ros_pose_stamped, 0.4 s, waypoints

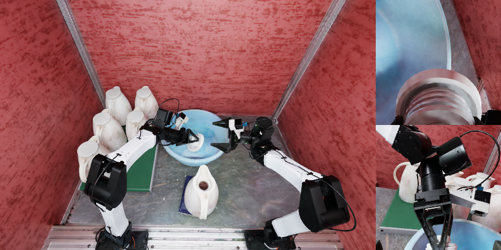R 329 -70 311, 14 99 0, 96 -14 24, 89. L 369 14 213, 15 -85 -51, -37 -53 76, 54. Camera -125 66 867, 67 -3 -74, -2 -100 3
right_pose: {position: {x: 0.3286, y: -0.0697, z: 0.3111}, orientation: {x: -0.475, y: -0.525, z: -0.586, w: 0.393}}
right_gripper: {position: 0.0888}
left_pose: {position: {x: 0.3693, y: 0.0141, z: 0.2128}, orientation: {x: 0.859, y: -0.132, z: 0.158, w: 0.469}}
left_gripper: {position: 0.0541}

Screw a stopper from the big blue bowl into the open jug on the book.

right_pose: {position: {x: 0.3286, y: -0.0697, z: 0.3110}, orientation: {x: -0.476, y: -0.528, z: -0.584, w: 0.392}}
right_gripper: {position: 0.0900}
left_pose: {position: {x: 0.3598, y: 0.0132, z: 0.2545}, orientation: {x: 0.803, y: -0.151, z: 0.198, w: 0.541}}
left_gripper: {position: 0.0138}
